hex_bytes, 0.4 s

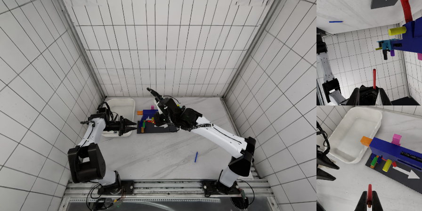R -12 591 418, -51 67 53, 83 24 50, 6. L -140 662 401, 93 33 18, -13 -18 98, 21. Camera 893, 0 76 65, 100 0 0

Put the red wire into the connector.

8CBA4D6787567B385AFFF800800800800800800C59
